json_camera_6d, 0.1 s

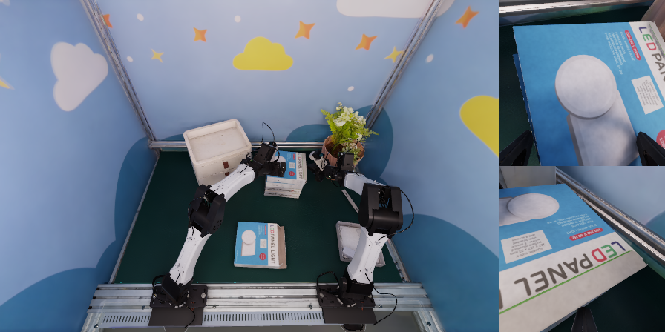R 290 4 1010, -68 -19 70, 61 -69 40, 0. L 124 8 984, 48 1 88, 87 14 -48, 93. Camera 897, 1 -65 -76
{"right": {"position": [0.290, 0.004, 1.010], "rotation": [-0.405, -0.701, -0.586, 0.607, -0.686, 0.401], "gripper": 0.000}, "left": {"position": [0.124, 0.008, 0.984], "rotation": [0.134, -0.989, -0.057, 0.867, 0.145, -0.477], "gripper": 0.093}}

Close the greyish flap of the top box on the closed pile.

{"right": {"position": [0.275, 0.005, 1.003], "rotation": [-0.387, -0.682, -0.620, 0.574, -0.705, 0.417], "gripper": 0.000}, "left": {"position": [0.124, 0.008, 0.984], "rotation": [0.134, -0.989, -0.057, 0.867, 0.145, -0.477], "gripper": 0.093}}
